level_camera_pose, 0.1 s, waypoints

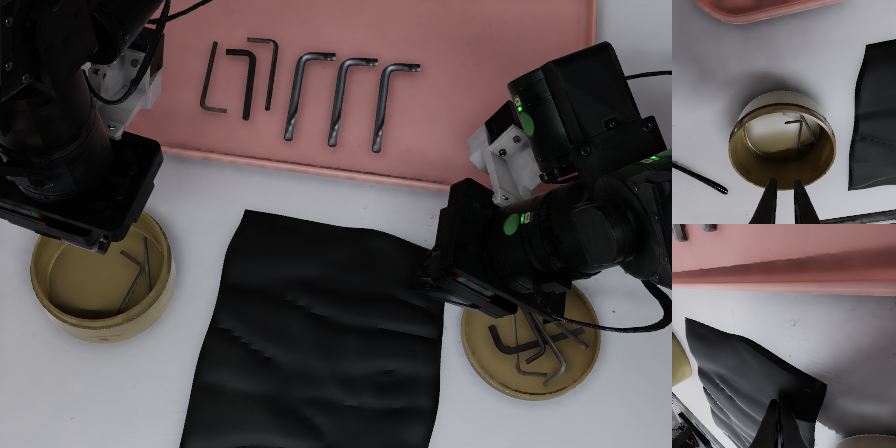R 84 683 290, -58 81 10, 80 58 -15, 0. L -146 621 295, 2 100 -4, 95 -3 -33, 10. Camera 701, 2 90 44, 100 -3 0
R521671322442581510580558485000 L463655324502600496595497467010

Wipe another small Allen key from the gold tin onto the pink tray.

R522672322445583509581556484000 L463656317503600496592496462010
